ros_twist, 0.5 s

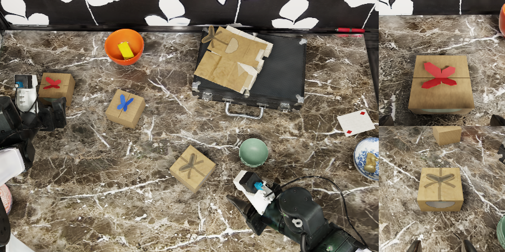R 201 -92 110, 55 68 -48, 78 -63 0, 36. L 452 391 76, 86 -6 -51, -6 -100 1, 90. Camera -1 -3 939, 40 2 -92, 1 -100 -2

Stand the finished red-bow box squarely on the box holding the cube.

right_twist: {linear: {x: 0.000, y: 0.000, z: 0.000}, angular: {x: 0.00, y: 0.00, z: 0.00}}
right_gripper: {position: 0.036}
left_twist: {linear: {x: 0.011, y: -0.005, z: -0.045}, angular: {x: -0.02, y: -0.19, z: 0.00}}
left_gripper: {position: 0.091}
